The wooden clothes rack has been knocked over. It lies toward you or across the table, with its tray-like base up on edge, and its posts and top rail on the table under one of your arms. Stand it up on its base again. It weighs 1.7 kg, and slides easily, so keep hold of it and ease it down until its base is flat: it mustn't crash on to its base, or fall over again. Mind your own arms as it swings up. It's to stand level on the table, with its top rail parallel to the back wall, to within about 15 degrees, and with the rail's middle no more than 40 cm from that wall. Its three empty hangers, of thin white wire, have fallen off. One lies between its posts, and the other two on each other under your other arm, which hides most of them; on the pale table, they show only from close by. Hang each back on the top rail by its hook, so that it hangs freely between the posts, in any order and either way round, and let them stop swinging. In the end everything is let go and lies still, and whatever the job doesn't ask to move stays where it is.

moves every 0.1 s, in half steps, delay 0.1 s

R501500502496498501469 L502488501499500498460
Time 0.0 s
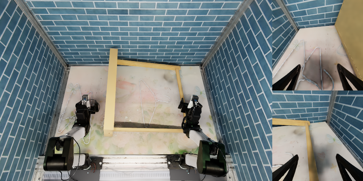C563 R590732346520535592598499479093 L414738347485544589599513510093

R501502504492498500469 L507476502498500499460
R504502507482496501483 L514446504496500495460
R506492513477494501500 L520412511498500492471
R507482515484494501500 L517418514500500494480
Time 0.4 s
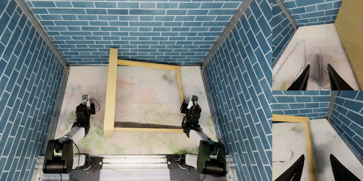C563 R591735346519543588598499479062 L415733347487546588599512509031

R504484511480490502500 L518426505494500494494
R502494506473488502500 L521442494485500492500
R502494506470488503500 L525430492483500493500
R499490504468486504500 L529408493489498491500
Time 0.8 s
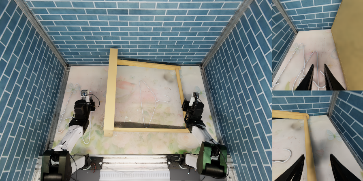C563 R592733348515554583599498483062 L419719349490549587599508507026

R498496501466486504500 L529408487487498491500
R499502496462486505500 L528416481485498492500
R498510492470490503500 L515448481486496494500
R496514489468488506500 L518450478486496494500
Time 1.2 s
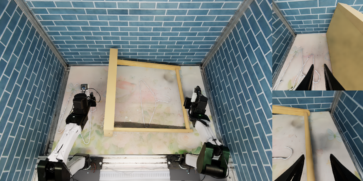C563 R593730349512564576599497487062 L424707349494552585600504505026

R498512486466488506500 L526446475484496495500
R500502494464488507500 L537424476486496494500
R501494496464486505500 L545416478488496493500
R498498488462486505500 L548432473484496495500
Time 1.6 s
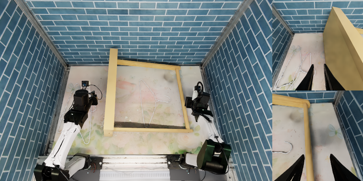C563 R594730349507576565600497492062 L433694346498557582600500502026

R499504482461486508500 L549452470478494496500
R497508478461486508500 L553468469476494497500
R495506478464486507500 L557474468476494497500
R495504478467488508500 L557476466477494499500
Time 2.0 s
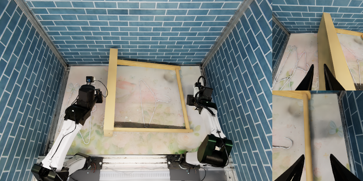C563 R595730348503584553600498496062 L443687343502563578600497500026

R494502479473490506500 L561482467477492499500
R495500483479492506500 L563488468479492500500
R495500483483492505500 L563496468479492500500
R495500489489494505500 L563506468480490502500
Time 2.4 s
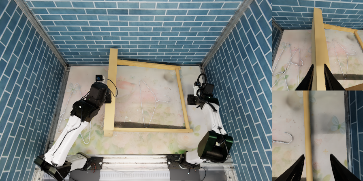C563 R595730346501590544600500500062 L457684339506570571600495498026

R496498495493496504500 L562510469480490502500
R497498497495496504500 L562512471480490502500
R498496501497496503500 L560522471480490504500
R498496501 L558528472480488504500
